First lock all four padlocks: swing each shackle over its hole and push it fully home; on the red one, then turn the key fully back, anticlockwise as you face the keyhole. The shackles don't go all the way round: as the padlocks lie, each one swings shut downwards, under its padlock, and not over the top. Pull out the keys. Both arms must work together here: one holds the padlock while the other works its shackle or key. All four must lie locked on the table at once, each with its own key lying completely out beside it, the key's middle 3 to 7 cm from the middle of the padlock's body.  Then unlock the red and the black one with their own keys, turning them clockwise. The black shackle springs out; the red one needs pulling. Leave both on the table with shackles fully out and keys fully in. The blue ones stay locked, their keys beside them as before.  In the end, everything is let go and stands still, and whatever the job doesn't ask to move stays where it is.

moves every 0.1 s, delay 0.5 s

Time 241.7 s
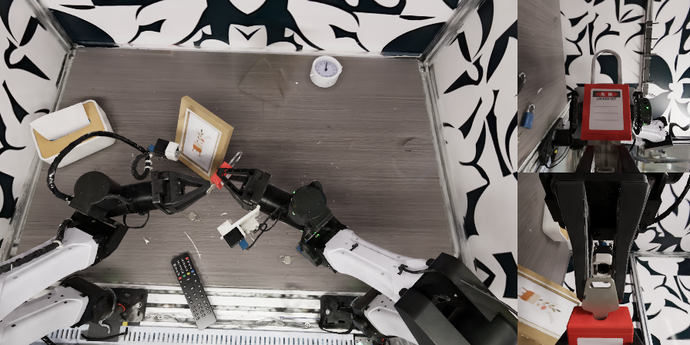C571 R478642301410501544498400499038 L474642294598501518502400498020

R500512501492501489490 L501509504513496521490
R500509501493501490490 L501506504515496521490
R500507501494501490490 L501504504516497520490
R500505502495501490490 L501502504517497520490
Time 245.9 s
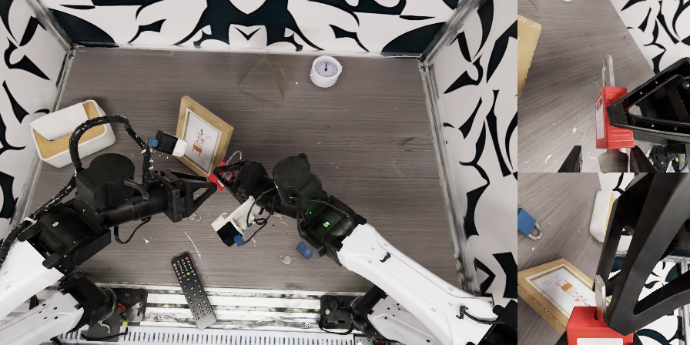C571 R477641299415536537469407520038 L474639296579546540561441447039

R507508509500503498490 L474492483491501500500
R509508510500502500490 L479498484486502498500
R509507508501499502490 L487508483479504497500
R510506507502497504490 L496516487473505494500
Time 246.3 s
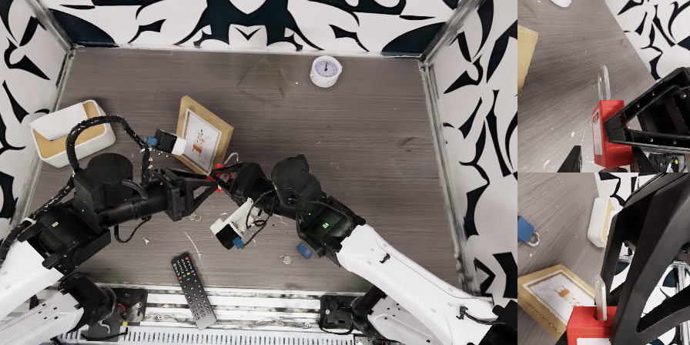C571 R476640298413535536470406519038 L474638296579545540561441447039

R510506505502495505490 L502517491469506491500
R510505503503493506490 L505517494467506489500
R509504503504492507490 L506513494467507488500
R509505503504491507490 L508508494469507485500
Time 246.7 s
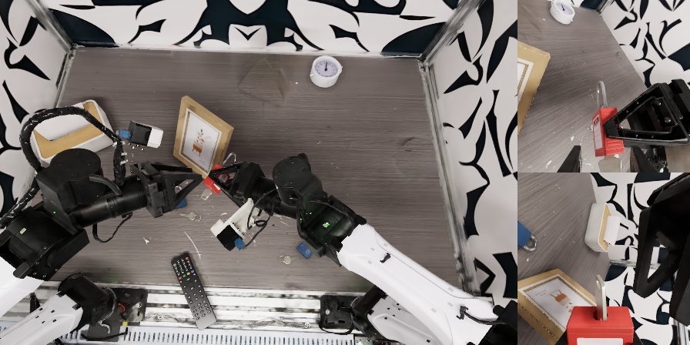C571 R477639298411532533473405518038 L467629297581541543558436450039

R508505502504491507490 L510505495471507483500
R508504502504491507490 L512505496474507481507
R508503501504492508490 L513505498477507479507
R508504501503492508490 L515509500479508478500
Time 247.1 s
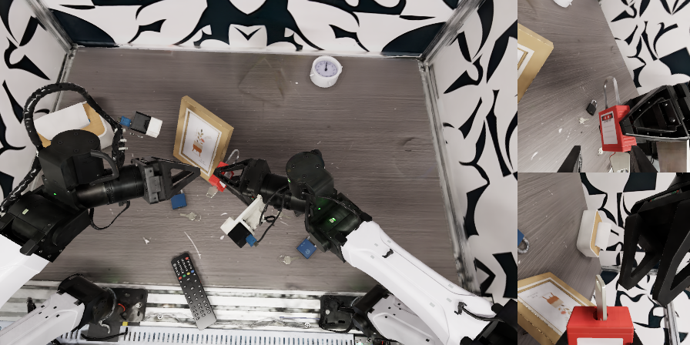C571 R479638298407525527478403513038 L468632301585542533552423463039

R509504501502492508490 L515513501480509477500
R507505502500495506490 L511511497484507483500
R507505502500496505490 L509507497486508485500
R507506502499496504490 L508502496488509487500
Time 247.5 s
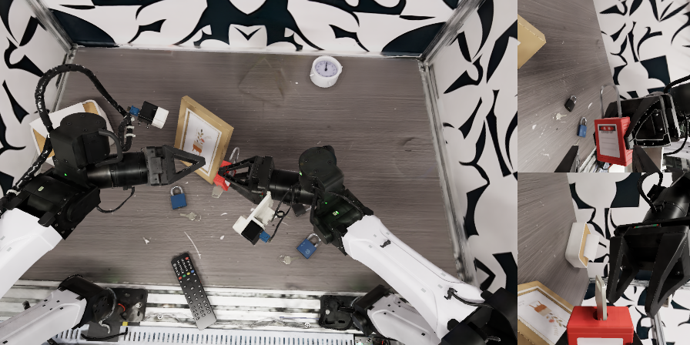C571 R480636298403515517486401506038 L471631305592531524537410476045

R508508504498497503490 L508508498488510488500
R507511506497500501490 L505514495487508493500
R506511505496500501490 L503513494487508495500
R506512506496501500490 L503511494488508496500
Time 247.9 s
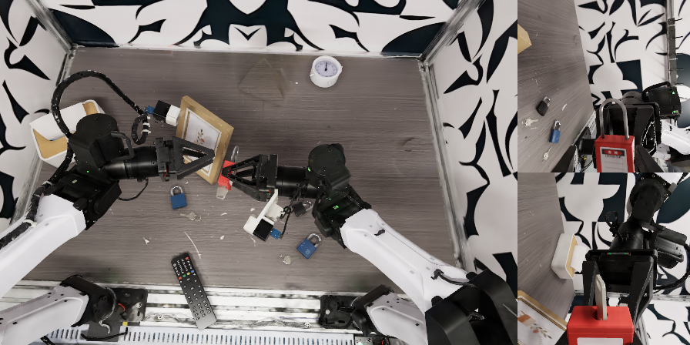C571 R481634297400505507495400499038 L476632308598513517516402485045

R507513507495501500490 L503514496488508496500
R507514508495501500490 L504516498487508497500
R506513508495501500490 L504514498487508497500
R505514508495502499490 L502512497488507498500
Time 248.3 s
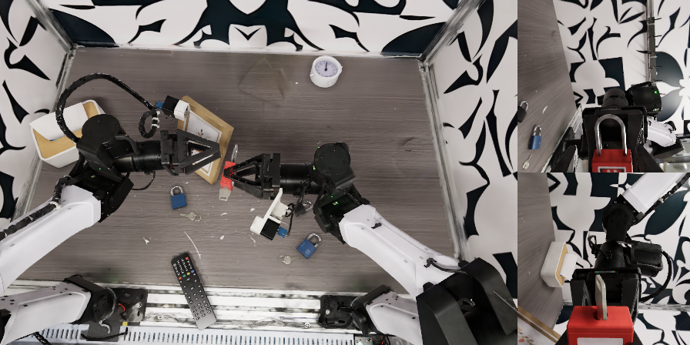C571 R482632296400501500499400495038 L479631310599504511505401487045

R505513509494503498490 L501509496490506500500
R504513510494505498490 L499508495491504501500
R504514511493506498490 L499508496491503502500
R503514512493506498490 L499511496490502502500
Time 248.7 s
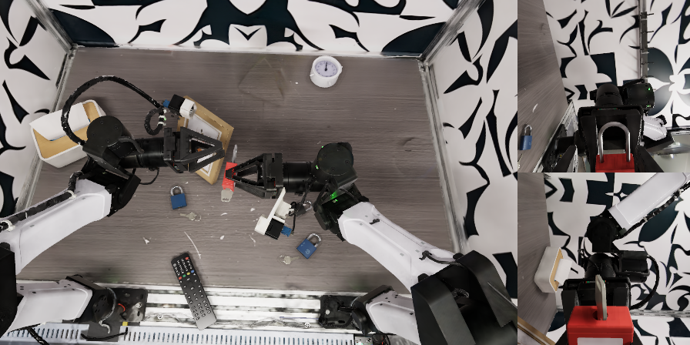C571 R483632296400498496502400494038 L480633311600499506500400490045

R503513510493505498490 L499513497489502503500
R502509507495505498490 L499513497490502503500
R501505505497503499490 L499513498491501503500
R500502503 L499511499493501502500
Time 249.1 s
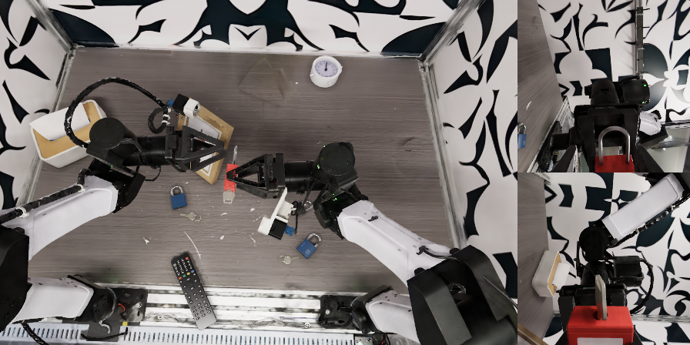C571 R483632296400498494502400494038 L481632311600497502497401490045

L499509499495500502500
L499507499496500501500
L500506499
L500504499
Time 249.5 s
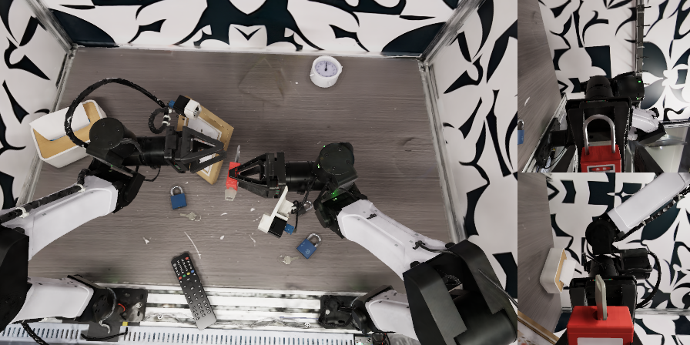C571 R484635297400499498501400498038 L481633310600498501498400494045

hold
hold
hold
hold
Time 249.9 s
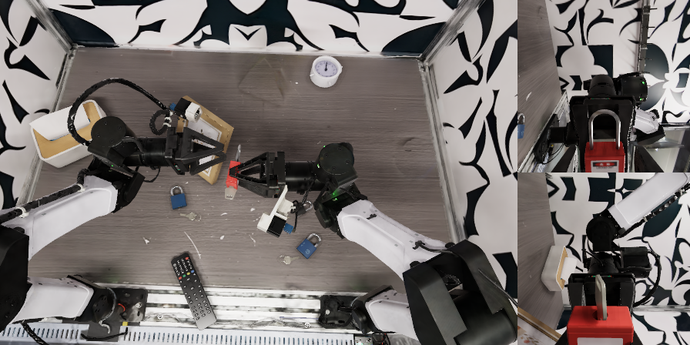C571 R484635298400499498501400499038 L480635310600499501499400499045

hold
hold
hold
L507498500
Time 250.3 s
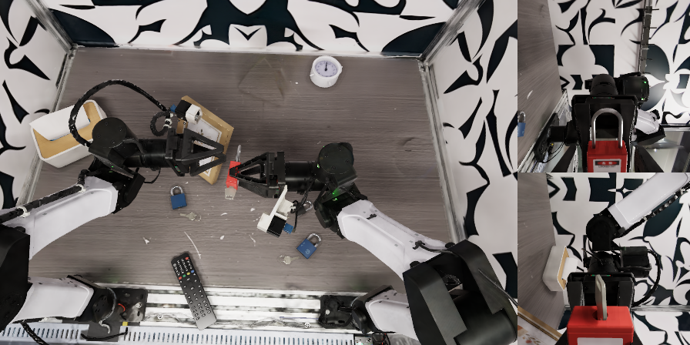C571 R484636298400500498500400499038 L480636310600499501499400500045

L512498500
L514497500
L516496500501500500495
L514494502502499500495
L513493504
L511493505
L511493505
L512494505
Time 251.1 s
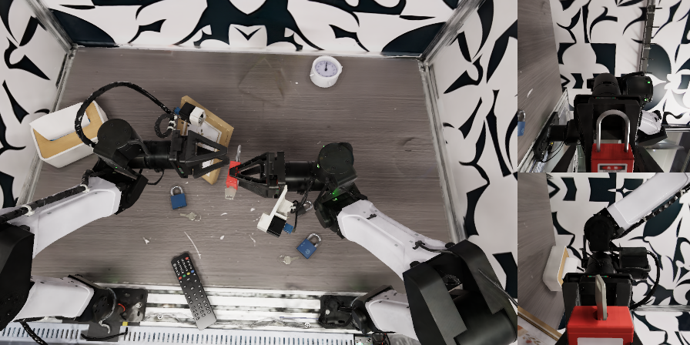C571 R484636298400500498500400499038 L483637309600500500500400501044

L512494504503499499500
L509494503503499499500
L506493503503499499500
L505491503504499499500
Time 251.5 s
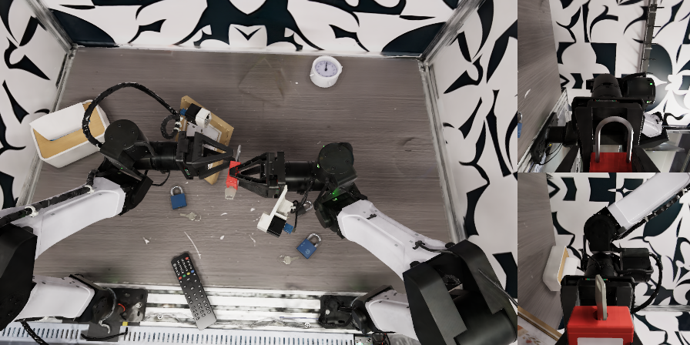C571 R484636298400500498500400499038 L486637309600500500500400502041

L505491502504500499500
L505491502504500499500
L505492501503500499500
L504495500
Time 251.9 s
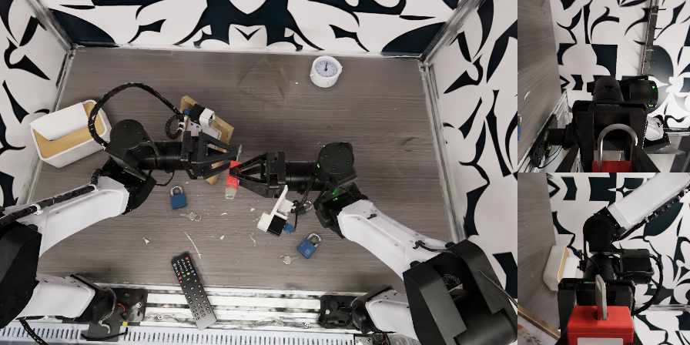C571 R484636298400500499500400500038 L487637309600500501500400503041

hold
L499500502
L499500502
hold
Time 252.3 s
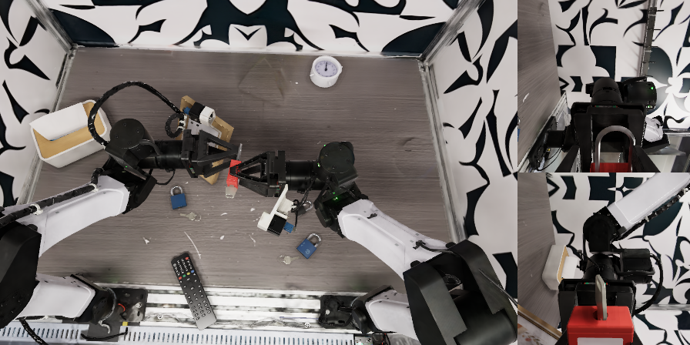C571 R484635298400499499501400499038 L488635309600500501500400501041

hold
hold
hold
L499500501500500500483
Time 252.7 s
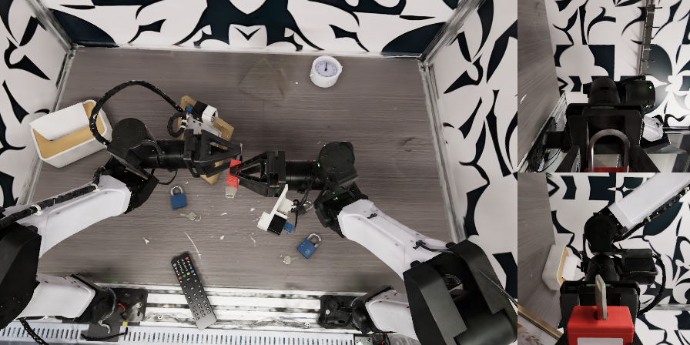C571 R484635298400499499501400499038 L489635309600499501499400500041

L499500500500500500483
L500500500500500500491
L500501499500500501495
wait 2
L500501503500500500506
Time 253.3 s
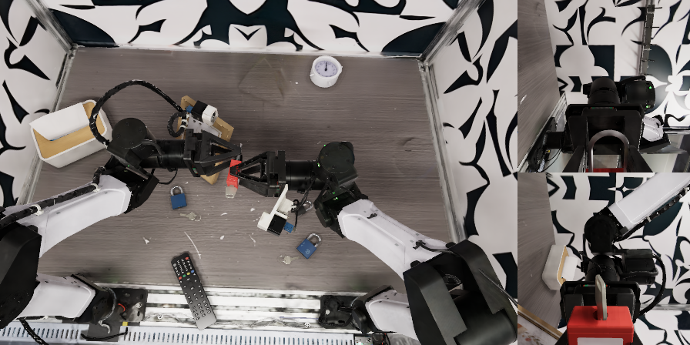C571 R484635298400500499500400499038 L489635309600499501499400499029

L500501507
L501501510
L502501512
R499500497 L501501510
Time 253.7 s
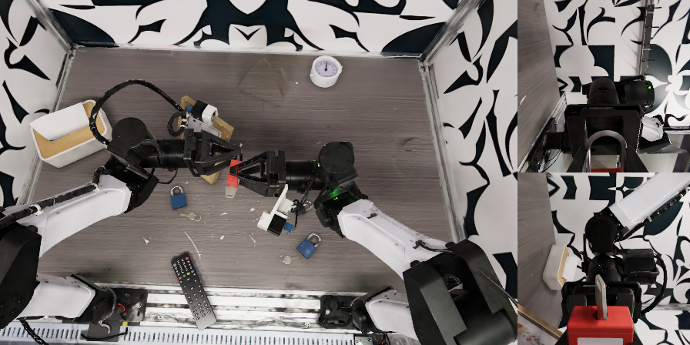C571 R484635299400500499500400499038 L489635309600499501499400499029

R499500496 L500501510
R499500496 L500501510
R499500496 L500502511
R499500497 L500502511
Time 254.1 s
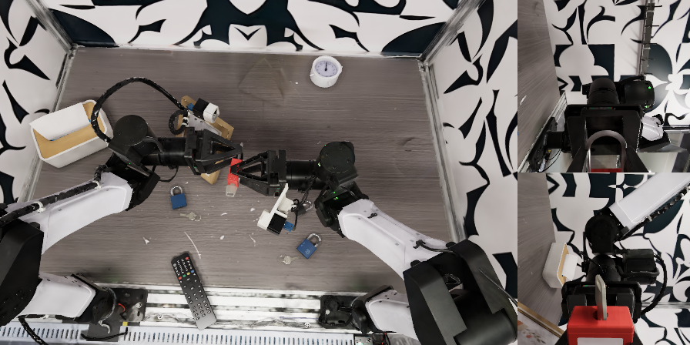C571 R485635299400500501500400499038 L489635311600499499499400499029

R499501497 L500502512
R500501497 L500502510
R500500497 L500502508
R500501496 L500502507
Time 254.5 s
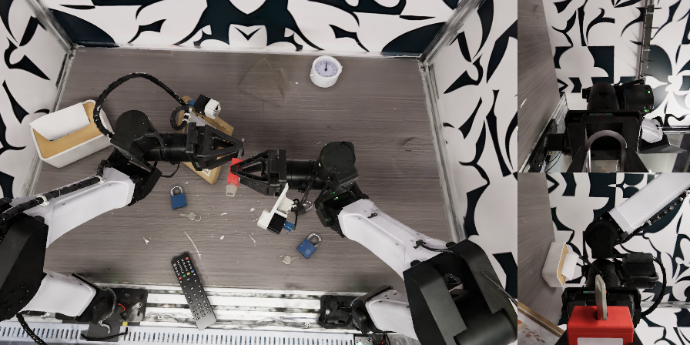C571 R485635299400499501501400499038 L490635313600499499499400499029

R500501496 L500502506
R500501496 L500502506
R500500496 L500502506
R500500496 L500502506
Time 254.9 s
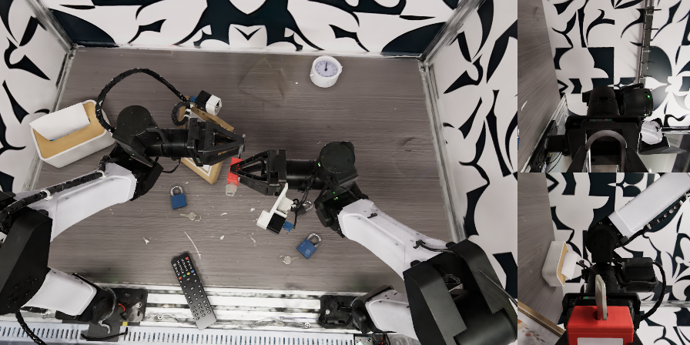C571 R485635300400499501501400499038 L490635315600499499499400499029

R500500496 L499502506
R500500496 L499501506
R500500496 L499501505
R499499496 L499501505
R499499496 L499501505
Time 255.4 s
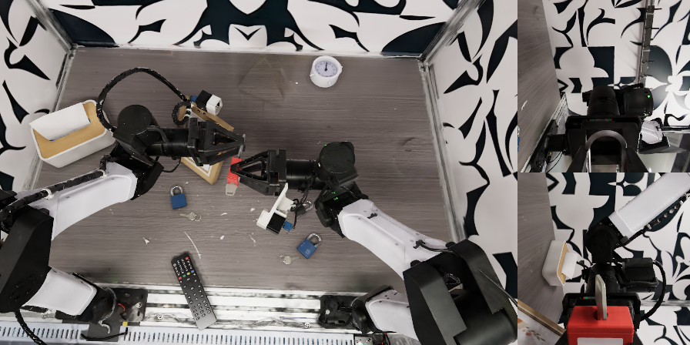C571 R485636300400500502500400499038 L490635315600499498499400499029

R499499496 L499501505
R499499496 L499501505
R499499496 L499501505
R499499496 L499501505
R499499496 L499500505
R499499496 L499500505
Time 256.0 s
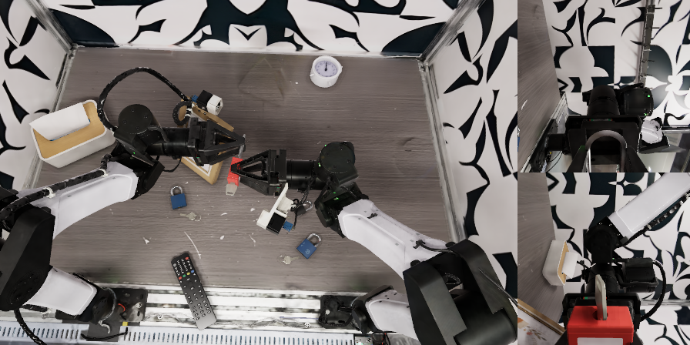C571 R485636300400500502500400499038 L490635315600499497499400499029

R499499496 L499501505499497501518
R500500496 L499500505499497501518
R500500501 L499500501499499501511
R504500517500509500490 L502498489501505500500
R504501520499512500490 L503496485502507500500
R503501520499511500490 L502496486502507499500
R502501517499510500490 L492496487502506500500
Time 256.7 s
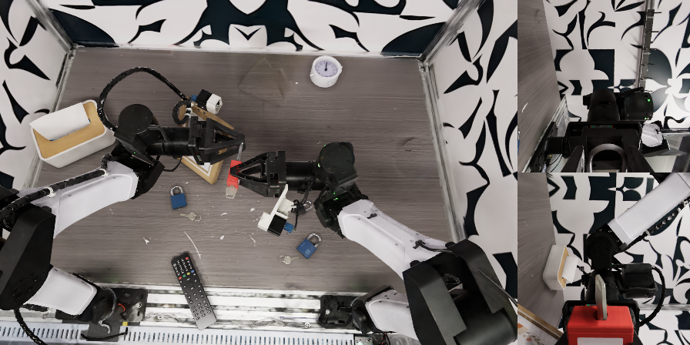C571 R483635294400499490501400498038 L489636319600500506500400501045

R501501513499508500490 L481496488502506500500
R500501509499506500490 L472497489503504500500
R500501506499504499490 L465498489503502500500
R501502504498503499490 L472501485507501502500
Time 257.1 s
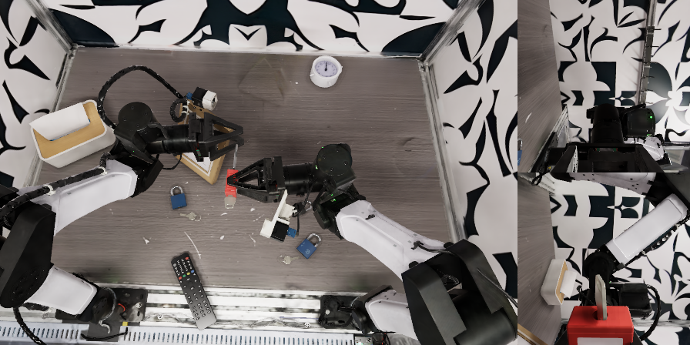C571 R484635294400499491501400498038 L489636320600500506500400501045

R502504503497503498490 L480502482511501502500
R505508504494506496490 L490504480515501504500
R508512505491508494490 L495508480516500505500
R511516507488511491490 L498511481517500507500
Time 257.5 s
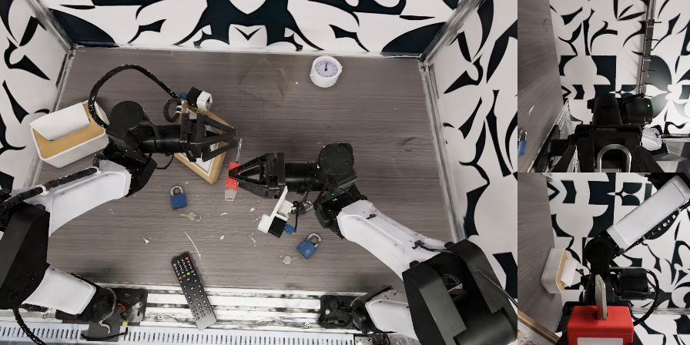C571 R484635298400499498501400499038 L481637319600501504501400500045

R512520510486513489490 L499513483517499507500
R512524511484514486490 L501514484517499508500
R513528511483514485490 L502516483517499509500
R513530511482513484490 L501516483517500510500
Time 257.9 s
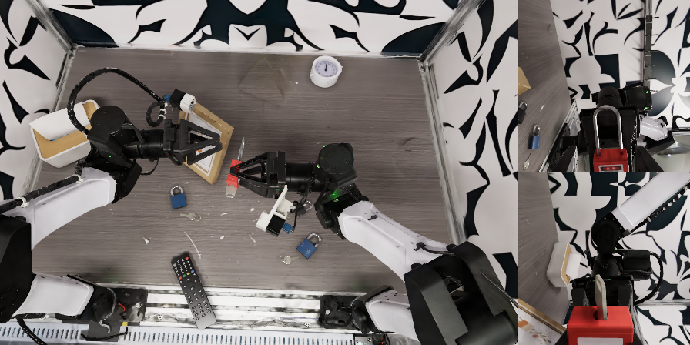C571 R485637299400502504498400505038 L478637315600502505503401487045

R513527511483512483490 L500517483518500510500
R513523512485511483490 L500518483518501510500
R513519512486510483490 L501519482517502511500
R513519510486509482490 L501518482517503511500
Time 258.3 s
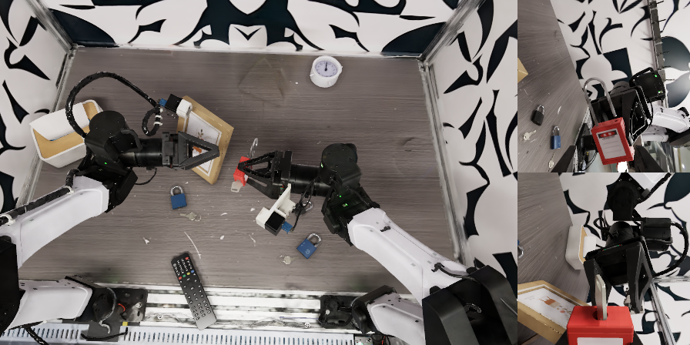C571 R490644303403517520488404524038 L477639311599509507510406467045

R514520509486509481490 L500517482518503512500
R514522508485507480490 L500518481518504512500
R514526508484506480490 L500519481517505512500
R514530507483505479490 L500520481517506513500
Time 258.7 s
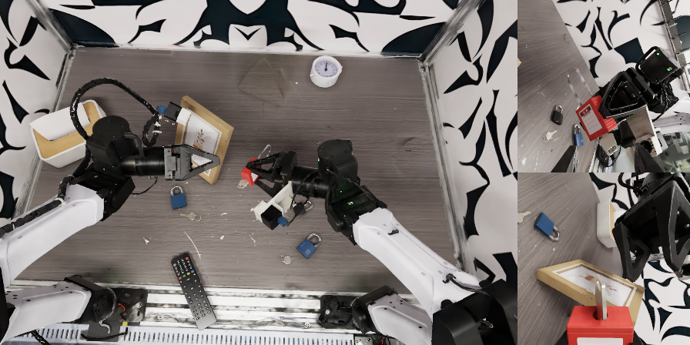C571 R494651307410535527478411541038 L477642307599515508517414452045

R515531505482505478490 L499520481517507513500
R515528504483503478490 L499518481517508513500
R515526504483502477490 L499516481518509513500
R515527502483500477490 L499514482518510512500
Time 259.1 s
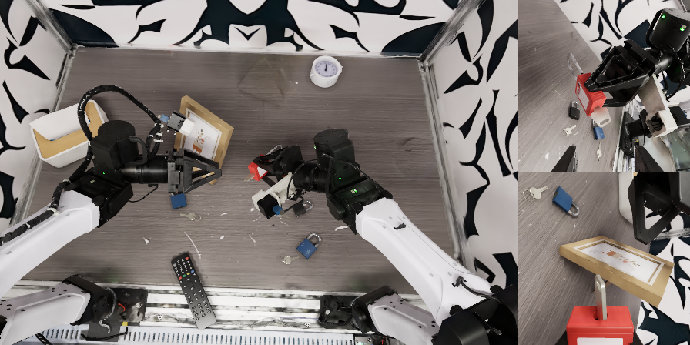C571 R498656311421554531468422555038 L478645303597523508523427436045

R516528501482500477490 L500511483519511512500
R517529498481498476490 L500509484519512512500
R517528497481497476490 L500508484519513512500
R518527496481496476490 L500509483519514511500
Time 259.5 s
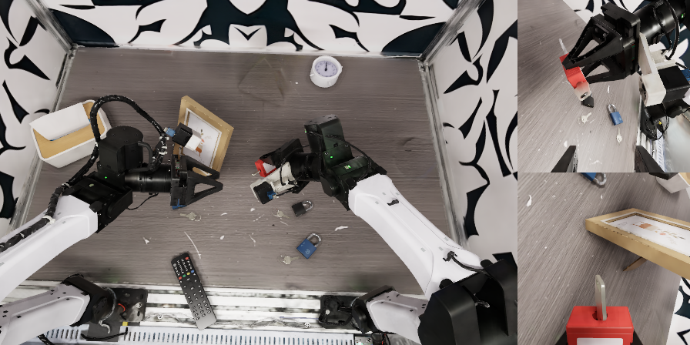C571 R503663315437573526459440569038 L477650299594533506526441423045

R518527494480495476490 L499510483518515511500
R517527492481494477490 L499510482518516511500
R516527489481493479490 L499509483518517511500
R512529485483493483490 L499510482517519511500
